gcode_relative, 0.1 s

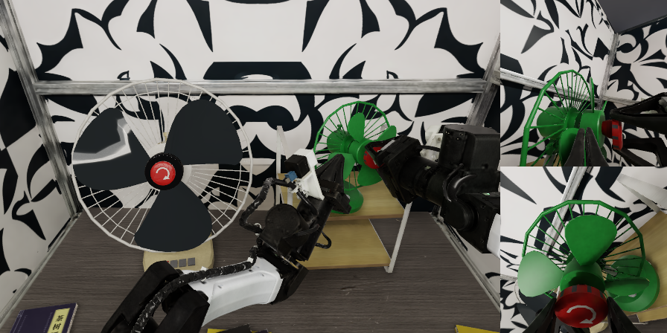R 493 -240 359, 93 32 -20, 0 -53 -85, 49. L 495 -166 349, 67 -48 57, -70 -67 26, 0. Camera -52 6 671, 85 0 -52, 0 -100 0

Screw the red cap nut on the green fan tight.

T1 G91 G1 X0.3 Y0.4 Z-0.1 A7.7 B2.8 C-1.4 S42.7
T2 G91 G1 X-0.8 Y3.6 Z8.4 A-1.1 B-0.8 C0.3 S0.0
